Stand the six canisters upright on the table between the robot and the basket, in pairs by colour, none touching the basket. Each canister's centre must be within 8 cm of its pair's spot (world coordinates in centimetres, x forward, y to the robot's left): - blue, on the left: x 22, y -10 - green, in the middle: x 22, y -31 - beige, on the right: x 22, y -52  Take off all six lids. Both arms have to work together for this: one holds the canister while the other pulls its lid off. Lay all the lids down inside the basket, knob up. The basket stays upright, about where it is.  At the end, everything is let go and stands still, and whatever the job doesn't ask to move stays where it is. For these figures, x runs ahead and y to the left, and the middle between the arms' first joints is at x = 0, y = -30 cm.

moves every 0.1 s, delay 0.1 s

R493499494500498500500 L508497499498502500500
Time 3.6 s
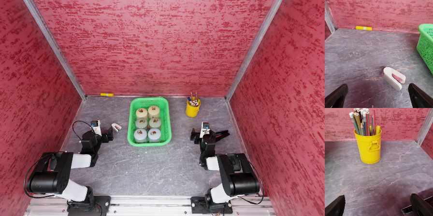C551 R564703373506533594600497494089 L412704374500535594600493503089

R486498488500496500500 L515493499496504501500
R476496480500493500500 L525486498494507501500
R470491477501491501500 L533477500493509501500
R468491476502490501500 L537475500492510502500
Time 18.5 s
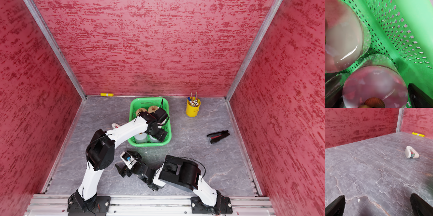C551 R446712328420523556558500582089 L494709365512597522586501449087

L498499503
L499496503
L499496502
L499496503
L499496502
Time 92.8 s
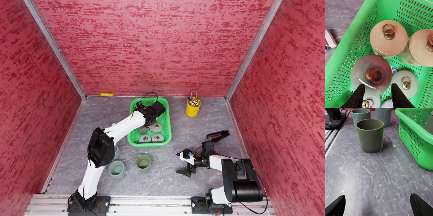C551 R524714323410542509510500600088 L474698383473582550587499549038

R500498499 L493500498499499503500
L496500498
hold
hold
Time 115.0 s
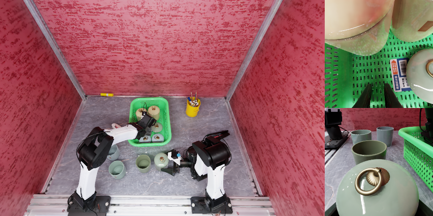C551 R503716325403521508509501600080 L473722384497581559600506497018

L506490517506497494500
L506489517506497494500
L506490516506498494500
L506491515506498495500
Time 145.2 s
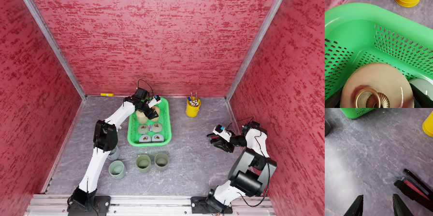C551 R579696347445577532550501586038 L490710412555578530551498414083

L520443503506500492490
L518436501507498491490
L516441494506497492490
L514447487503495493490
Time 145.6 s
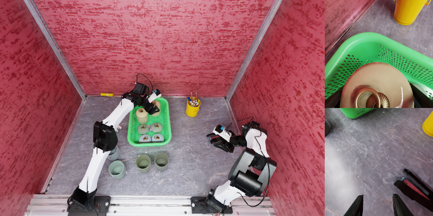C551 R579696347445577532550501586038 L491697414557573536554500416083

L512457489503496494490
L510455490504495494490
L507454490505493494490
L506451490505491493490
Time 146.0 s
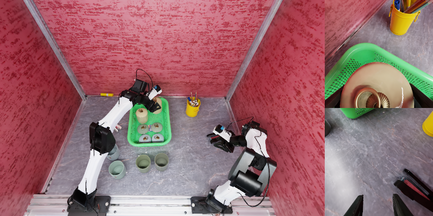C551 R579696347445577532550501586038 L493685409558571540558498418083

L508456494506493493490
L510450494508493493490
L511449491508492493490
L510448487507491494490
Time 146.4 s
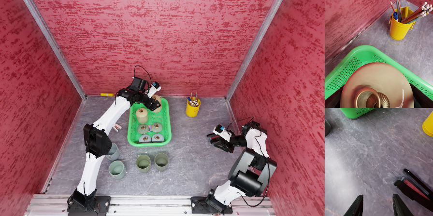C551 R579696347445577532550501586038 L492675405556570545564498423083

L510456490507493494490
L516458486507492495490
L520464481506491495490
L523469478505491496490
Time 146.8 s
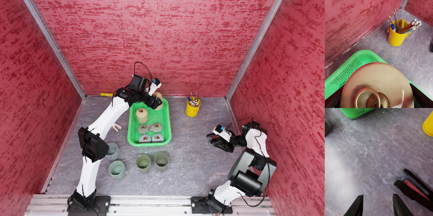C551 R579696347445577532550501586038 L494664400554567552570499428083

L530475476505492496490
L533478478506492495490
L534487481506493495490
L537493484506494495490
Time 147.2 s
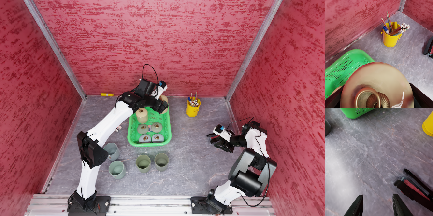C551 R579696347445577532550501586038 L503660390551567554573500432083

L539495487507494494490
L540495489507495494490
L539496488507495494490
L539496487506495495490
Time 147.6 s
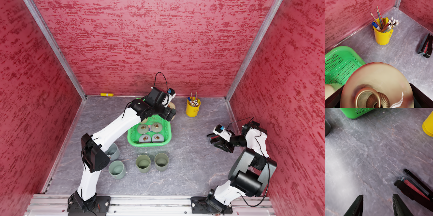C551 R579696347445577532550501586038 L513664381549568554574500433083

L539502488504495496490
L540508488503495497490
L541514488502495498490
L541521489501494499490
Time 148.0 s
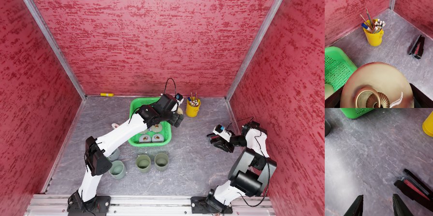C551 R579696347445577532550501586038 L523664372549567556575500434083

L540527487500494500490
L538530486500493501490
L535531484500492500490
L533531484501492500490
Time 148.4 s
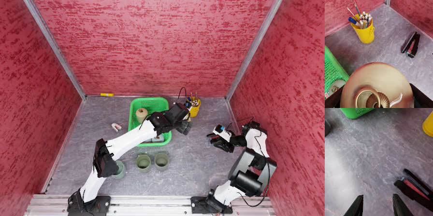C551 R579696347445577532550501586038 L533671365546569555577500436083

L531532484501491499490
L529536484502491500490
L527540485502490500490
L526544484501490500490
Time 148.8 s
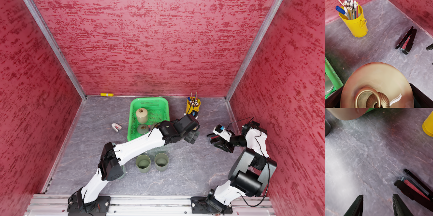C551 R579696347445577532550501586038 L540678356543571556579500439083

L525548485501490500490
L524551486501490500490
L522553488501490500490
L520552490502491500490
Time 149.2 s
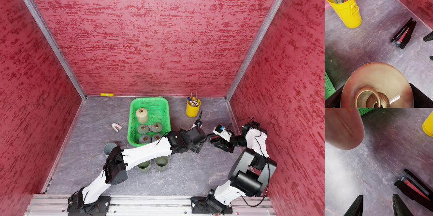C551 R579696347445577532550501586038 L546688348539573556582500443083

L516541496503492500490
L511538500502493500490
L508535503502494500490
L506534504502494501490
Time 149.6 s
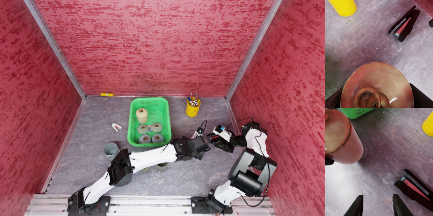C551 R579696347445577532550501586038 L549698344536575556584500446083

L506535503501495502490
L506532503502496502490
L504530502502496502490
L503527502501497502490
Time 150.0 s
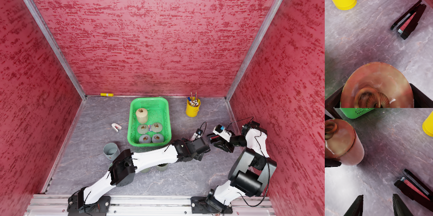C551 R579696347445577532550501586038 L548703344534576555586499448083

L503527502501497502490
L503527501501498502490
L502529501500498503490
L502530500500498503490
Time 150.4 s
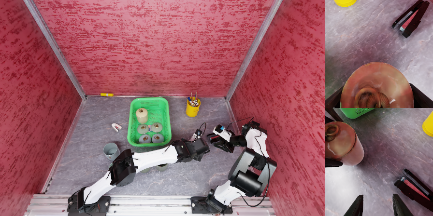C551 R579696347445577532550501586038 L548704344533577555586500449083

L503526501
L503525501
L504525501
L504523501
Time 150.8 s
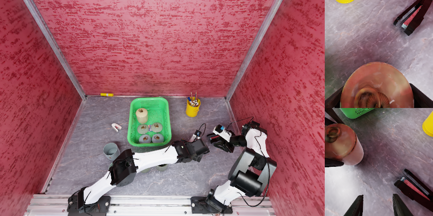C551 R579696347445577532550501586038 L547706343532578554586500450083

L505523501
L504521501
L502514500
L502502500
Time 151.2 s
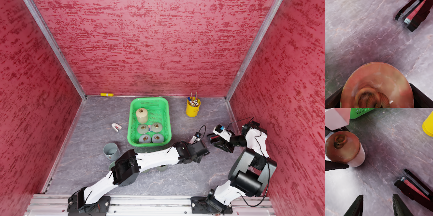C551 R579696347445577532550501586038 L548711344531578554587501450083

hold
hold
hold
hold
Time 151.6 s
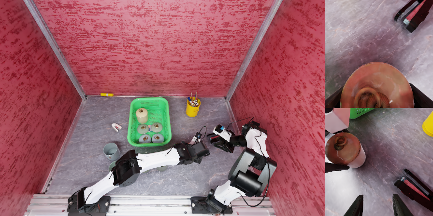C551 R579696347445577532550501586038 L548711343531578555587501450083

L499501501
L499501501
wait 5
L499501501499500501514
L499501501499500501506
L499501500499500501506
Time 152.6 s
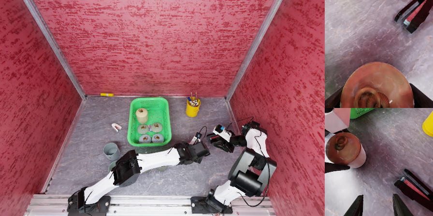C551 R579696347445577532550501586038 L549711344531577556587501451085

L498502497
L497505497
L496505497
R496500500500497500500 L501505497501501500500
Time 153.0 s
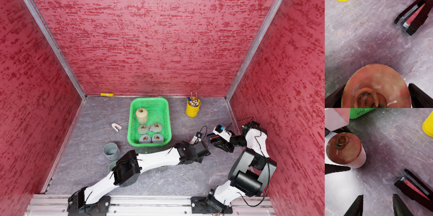C551 R579696347445577532550501586038 L549710344531577557587501451088

R492500501500495500500 L507505497504502498500
R484500501500490500500 L507506499509502494500
R477500501500485500500 L508505500515501491500
R470499501499480500500 L507499500520501487500
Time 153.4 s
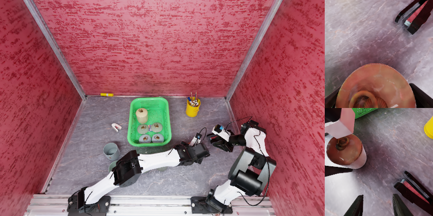C551 R577696348443577529546500589038 L548716344530575559587503451088

R468500500498478500500 L512478503525501481500
R466500499498476500500 L514462506528501476500
R465500496498476500500 L514456508530501474500
R465500494498475500500 L512457507530501474500
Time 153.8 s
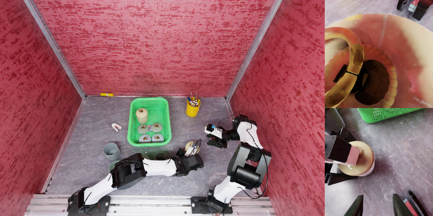C551 R568696350439577516525499597038 L547725342535562570586507450088

R465501493498475500500 L511458504530501474500
R464504490498476500500 L510459503529501475500
R465507486497478500500 L509463502527500477500
R475506486497484500500 L506474501520500482500
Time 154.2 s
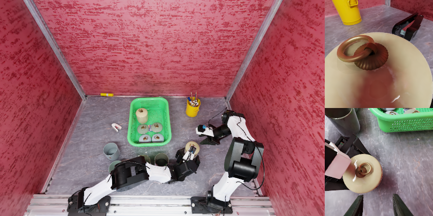C551 R556697350437578501499498600038 L548720343546535582586504450088

R482507484497490500500 L500485501514500488500
R487509484497494501500 L499487499510500491500
R487511482497495501500 L499487500509500492500
R487510483498495501500 L498491499507500494500
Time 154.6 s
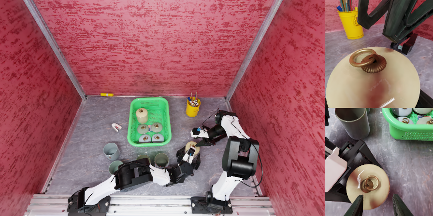C551 R551699347437577493489500599038 L549717344548519586587502451088

R490506488500496500500 L498496498505501496500
R492503490 L498498497504501498500
R493502490 L498499497503501499500
R492501489501498500500 L498501497
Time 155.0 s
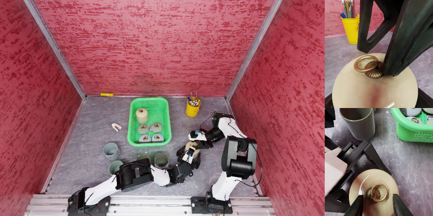C551 R548703345437577489485502599038 L549715345548513587587501451088

R492501489 L499502497
R492501490 L500502497
R493500491 L501501498
R494500492 L500500499
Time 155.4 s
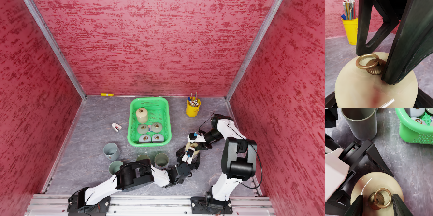C551 R547704343437577490484500599038 L549715344549512587587501451088

R495500492
R496500492
R496500492
R495500492
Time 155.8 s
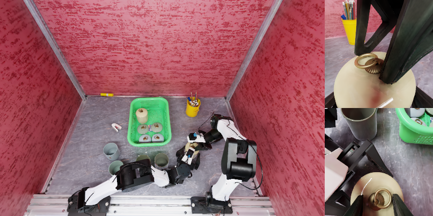C551 R547704343437577490484500599038 L548715344549511586587501451088

R496500493
R497500495
R500500497
R500500497
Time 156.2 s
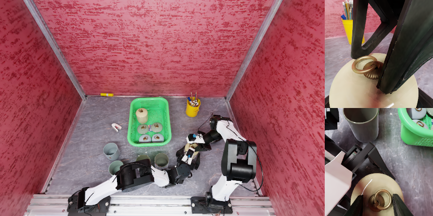C551 R546704342437577490484500599038 L548715344549511586587501451088

R500500497
R500500498
hold
hold
R501500499499499500479 L500500500499500500460
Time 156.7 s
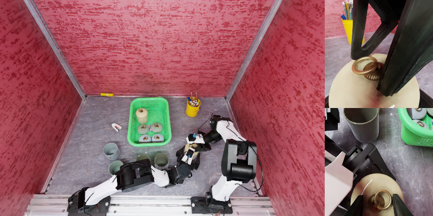C551 R545704342437577490484500599038 L548715344549511586587501451088

R501500499499499500479 L500500500499500500460
R501501498499499500487 L500500500499500500460
R501501498499499500488 L501500499500500500460
R501501498499499500488 L501500500500500500460
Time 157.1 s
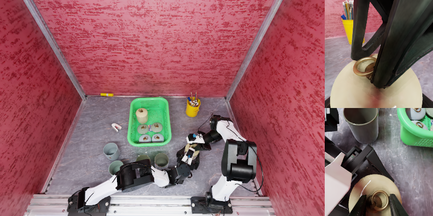C551 R545703342436577490484500599030 L549715344549511587587501451082

R501496498
R501491498
R502480499
R502470500499501500490
